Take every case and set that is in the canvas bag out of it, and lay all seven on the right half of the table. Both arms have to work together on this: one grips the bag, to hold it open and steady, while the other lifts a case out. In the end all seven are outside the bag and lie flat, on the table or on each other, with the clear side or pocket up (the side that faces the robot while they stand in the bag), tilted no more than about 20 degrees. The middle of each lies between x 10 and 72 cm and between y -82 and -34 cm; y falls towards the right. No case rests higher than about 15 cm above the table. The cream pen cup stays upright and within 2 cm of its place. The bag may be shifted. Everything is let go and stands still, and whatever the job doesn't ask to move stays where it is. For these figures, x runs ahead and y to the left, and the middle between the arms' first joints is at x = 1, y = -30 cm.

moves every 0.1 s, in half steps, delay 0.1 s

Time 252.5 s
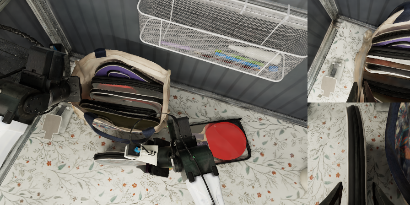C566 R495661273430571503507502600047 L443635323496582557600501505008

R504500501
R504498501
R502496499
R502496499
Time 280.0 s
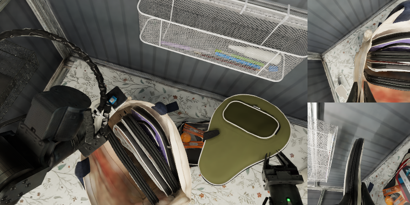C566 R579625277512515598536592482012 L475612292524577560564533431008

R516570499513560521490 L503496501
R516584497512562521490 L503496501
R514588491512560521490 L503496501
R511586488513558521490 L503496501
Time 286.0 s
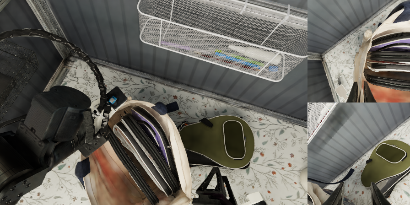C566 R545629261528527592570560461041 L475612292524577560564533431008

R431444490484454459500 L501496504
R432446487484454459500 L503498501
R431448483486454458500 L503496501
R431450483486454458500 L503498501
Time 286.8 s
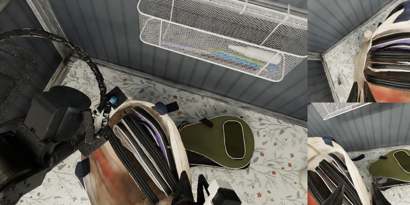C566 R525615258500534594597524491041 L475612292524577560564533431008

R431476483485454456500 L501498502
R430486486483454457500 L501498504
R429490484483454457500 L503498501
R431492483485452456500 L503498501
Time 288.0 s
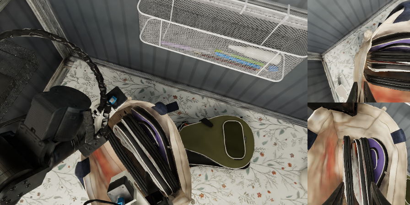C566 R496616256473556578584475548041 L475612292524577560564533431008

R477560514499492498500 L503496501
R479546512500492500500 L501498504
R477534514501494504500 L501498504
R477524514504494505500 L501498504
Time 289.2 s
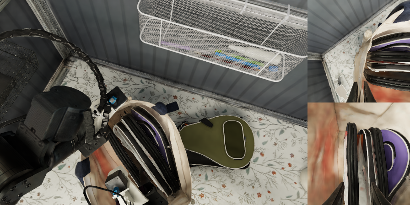C566 R493632260472557578583473549041 L475612292524577560564533431008

R486514503
R487508500 L501498504
R489506499
R489506499
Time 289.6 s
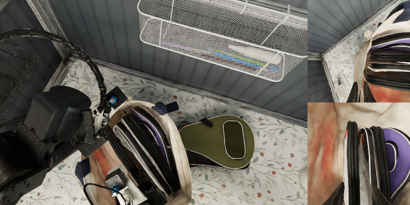C566 R492633260473557577583473549041 L475612292524577560564533431008

R489506499
R491506499
R494506500
R497502499
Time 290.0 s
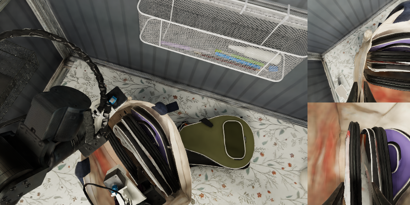C566 R491634260470557577582474551041 L475612292524576560564533431008

hold
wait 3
L503496501
R495514510 L503496501
R487530519504500499500
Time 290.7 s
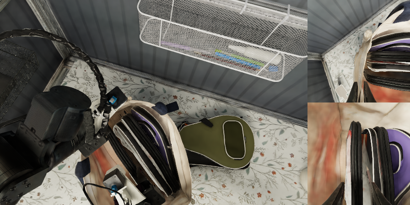C566 R491634260470557576582475551041 L475612292524576560564533431008

R484542527
R482546527
R481532525
R482518523
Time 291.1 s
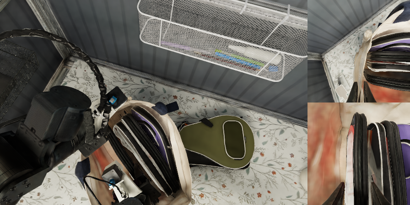C566 R488642264470558576581474552041 L475612292524576560564533431008

R487506519
R489504518499498509500
R489502518494496513500
R489502518491494516500
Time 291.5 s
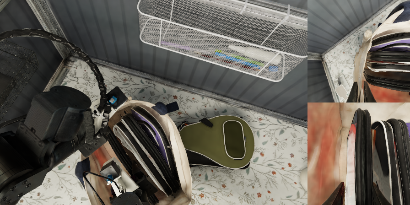C566 R487645266470558576581474552041 L475612292524576560564533431008

R488500521488492521500
R490498520487492523500
R490494520486492526500
R493490515490496520500
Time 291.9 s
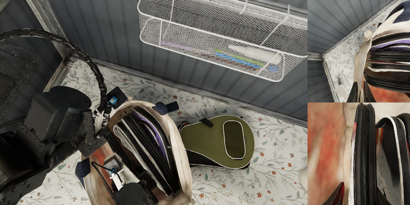C566 R485647268461560570580485557041 L475611292524576560564534431008

R495486510494498513500
R496484506496500508500
R496484506498500507500
R498486507
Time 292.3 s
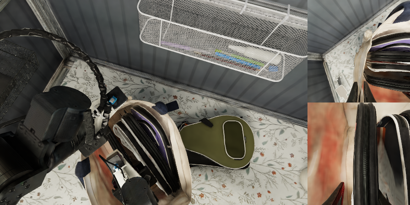C566 R485647269458559568580489559041 L475611292524576560564534431008

R500486506
R502488506
R504494505
R505500502
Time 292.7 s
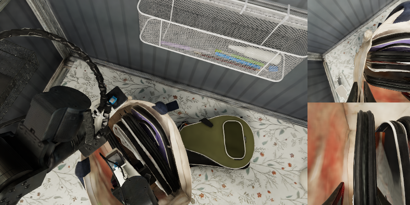C566 R484645269456558568580492559041 L475611292524576560564534431008

R504504501
R503504501
hold
R503502501499500498460
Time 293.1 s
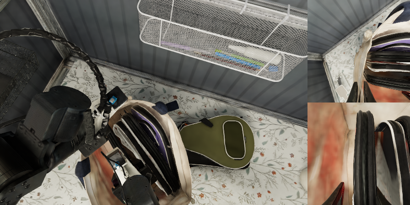C566 R484646269456559568581492559041 L475611292524576560564534431008

R502500499499500498460
R499502498499500498480
R499502498499500498483
R499500498499500498483
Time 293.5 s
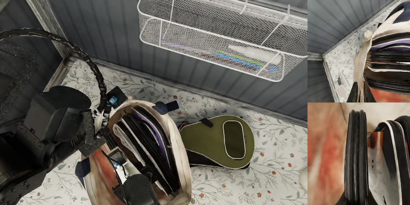C566 R484646270456559568581492559017 L475611292524576560564534431008

R499500498500500500483
R501486497497502503490
R501468497494506508490
R502452495493508511490
R502438493493508515490
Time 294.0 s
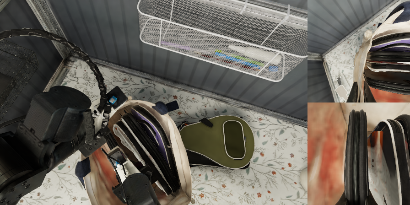C566 R485645269457561566581495558017 L475611292524576560564534431008

R506420492493510522490
R509408490491510529490
R515396489490508533490
R518386485491506537490
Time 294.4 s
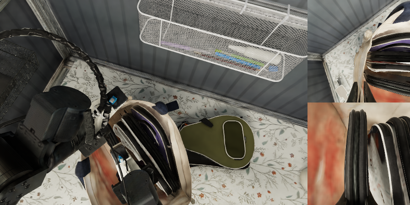C566 R486640269456563564584505553017 L475611292524576560564534431008

R525376485493502541490
R527366480491498543490
R533356478492494545490
R537346477495492546490
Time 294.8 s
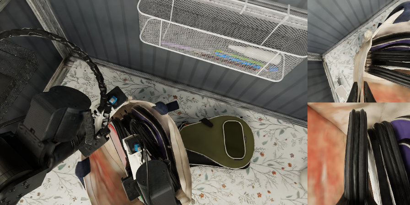C566 R491633270451564559585520549016 L475611292525576560564534431008

R540342476498492543490
R526362478507494533490
R531362481510494530490 L497504499
R539362485510492528490 L497506497
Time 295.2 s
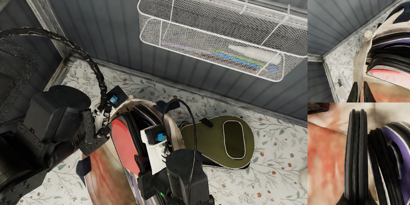C566 R497623270442561554581535548016 L476610292525575561564534431008

R553350488508492531490 L497506497
R566352495507492533490 L497506497
R561376500503490535490 L497506497
R558396502496488539490 L497506497
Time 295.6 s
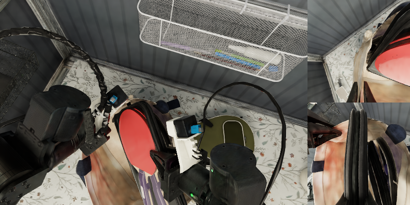C566 R509605271436553555577544547016 L476610292525575561564534432008

R556402498492486545490 L497506497
R530420490498486537490 L497506497
R512430485506490525490 L497506497
R494440483512492517490 L498506494
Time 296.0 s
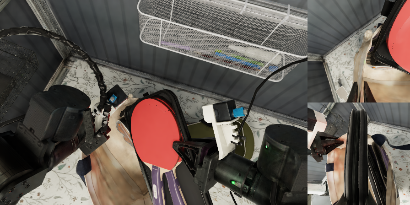C566 R518600273428549549569559542016 L476610292525575562565534432008

R487442486515492514490 L498506494
R487442486517490513490 L498506494
R487442486517490511490 L498506494
R487444487518490511490 L498506494
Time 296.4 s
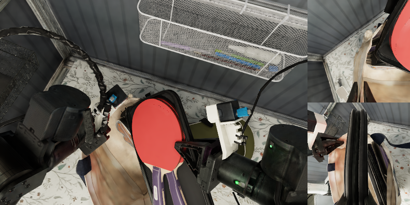C566 R518599272427548549568561542016 L476610292525575562565534432008

R490448489518492509490 L499506496
R495460491515496506490 L499506496
R499470490510498503490 L499506496
R501478491506500500490 L499506496
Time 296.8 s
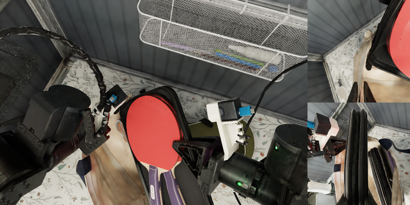C566 R516594272424542549564560548016 L476610292525575562565534432008

R502492495 L499506496
R503504501 L499506496
R503508503 L499506496
R503508503 L499506496
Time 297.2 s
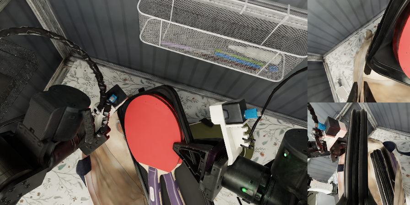C566 R516592271423540549563560550016 L475610293525575561565534432008

R503508503 L499504496
R503508503 L501504496
R503508503 L501504496
R503506503 L501504496
R503506503 L501504496
R503506501 L501504496
R501506502 L501504496
R501504502 L501504496
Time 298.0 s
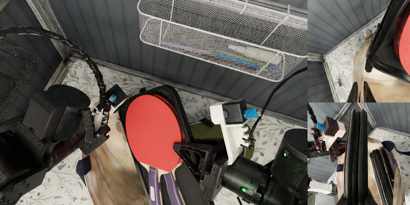C566 R516592271424541550564560549017 L475610293525575561565534432008

L501504496
L501504496
L501504496
L501504496
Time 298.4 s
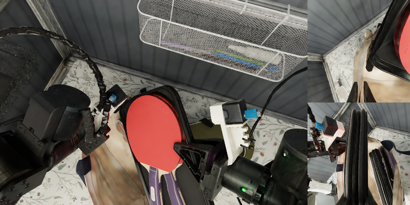C566 R516593271424542550564560548017 L475610293525575561565534432008

L499504496
L499504496
L499504496
R499504503 L499504496
L499504498
hold
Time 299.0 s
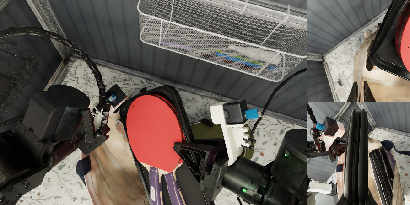C566 R517592271424541550564559548017 L475611293524575561566534433008

R499504503
R528496503496506508490
R558488503491512516490
R582482504489518523490
R561478498492514520490
